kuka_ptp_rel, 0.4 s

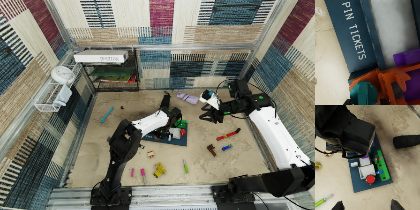R joints 9 80 88 -67 -38 -46, 296 -151 298, 29 67 -68, 91 -41 -1, 52. L joints -45 120 95 -68 -15 -109, 306 62 66, 14 22 -97, 90 -44 3, 29. Camera -109 69 863, 63 0 -78, -2 -100 -1

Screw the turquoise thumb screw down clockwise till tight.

R: GRIP(52.6)
L: PTP_REL {A1 -0.08, A2 0.12, A3 0.07, A4 0.02, A5 0.00, A6 0.00}
L: GRIP(13.8)
